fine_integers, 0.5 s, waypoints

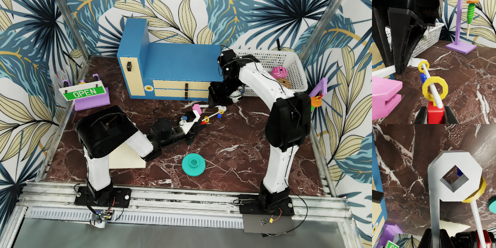R 353 -86 138, -3 42 -91, -93 -34 -12, 7. L 275 -56 116, 51 -85 -11, -86 -51 -3, 15. Camera -173 6 848, 52 0 -86, 4 -100 2
35282,-8642,13782,-22993,15625,3806,655,27460,-5550,11572,16898,-9930,15426,1499

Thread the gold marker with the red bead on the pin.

35190,-8679,13656,-23045,15634,3826,0,28196,-5178,11721,16875,-9931,15277,0
